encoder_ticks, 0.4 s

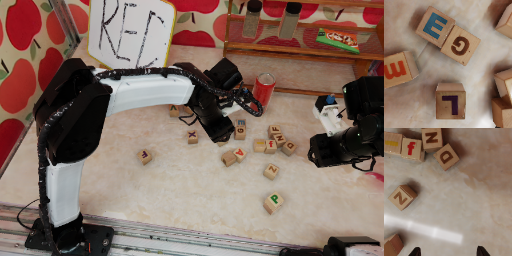R joints 8 62 52 -62 -3 -8, 224 -265 145, 32 8 -94, 27 -96 1, 45. L joints -45 115 87 -42 4 10, 317 -27 73, 20 -28 -94, -82 -57 0, 59. Camera -118 -8 695, 57 7 -82, 12 -99 0
2134,2753,2641,1347,2017,1963,45,1534,3352,3034,1573,2089,2159,59

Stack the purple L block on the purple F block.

2134,2753,2641,1347,2017,1963,46,1530,3418,3013,1661,2089,2144,60
